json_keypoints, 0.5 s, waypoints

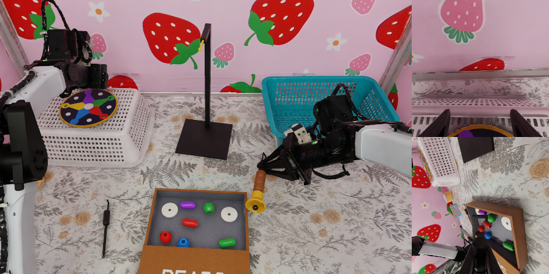R 335 -129 137, 18 79 -59, -29 -53 -80, 14. L 654 332 151, 79 -3 -62, -4 -100 -1, 70. Camera -119 0 714, 69 1 -73, 1 -100 0
{"right": {"points": [314.1, -224.0, 207.3, 340.2, -120.1, 150.6, 330.3, -138.3, 123.2]}, "left": {"points": [559.7, 334.9, 225.0, 652.1, 286.7, 150.5, 655.8, 376.6, 151.2]}}

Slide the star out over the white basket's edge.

{"right": {"points": [314.1, -224.0, 207.4, 338.2, -124.0, 144.8, 332.4, -134.6, 128.8]}, "left": {"points": [563.9, 334.0, 199.8, 654.1, 285.5, 122.6, 657.8, 375.8, 123.1]}}
